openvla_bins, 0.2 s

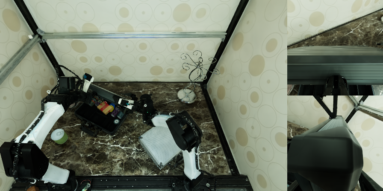R -139 32 884, -90 -29 34, 32 -95 5, 79. L -287 -14 841, 36 -14 92, 88 37 -29, 9. Camera 892, 1 -64 -77

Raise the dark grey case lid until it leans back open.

128 128 128 128 128 128 190 128 128 128 128 128 128 10
